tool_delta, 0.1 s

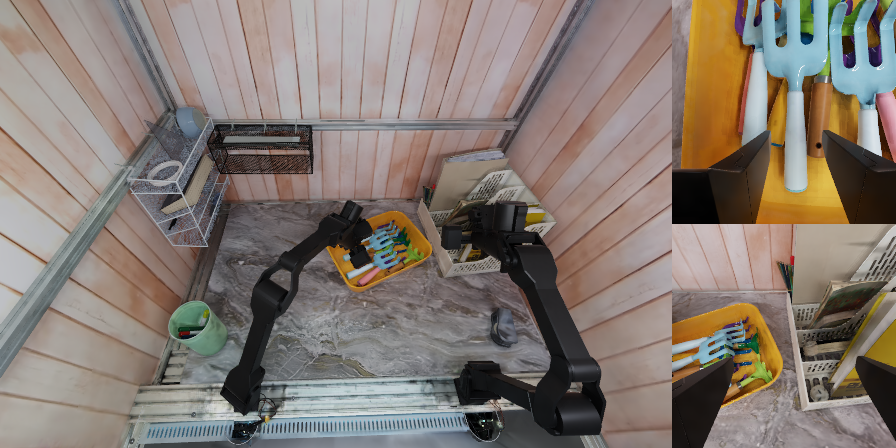R 361 599 468, -3 62 79, 100 0 4, 86. L 77 806 558, 38 86 34, 41 17 -89, 37. Camera 892, 0 77 63, 100 0 0

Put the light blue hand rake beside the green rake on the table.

R500500500 L500499511500500500501
